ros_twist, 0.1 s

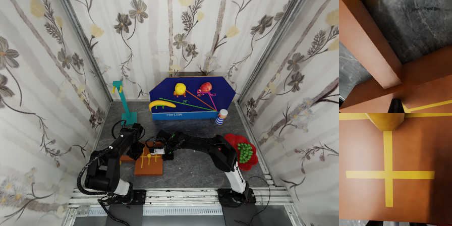R 221 100 32, -6 27 -96, 100 0 -6, 31. L 214 263 64, -10 -4 -99, 86 -50 -6, 0. Camera -119 86 912, 63 -2 -78, -1 -100 1

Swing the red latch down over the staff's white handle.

right_twist: {linear: {x: 0.011, y: -0.025, z: 0.121}, angular: {x: 0.00, y: 0.00, z: 0.00}}
right_gripper: {position: 0.032}
left_twist: {linear: {x: 0.000, y: 0.000, z: 0.000}, angular: {x: 0.00, y: 0.00, z: 0.00}}
left_gripper: {position: 0.000}
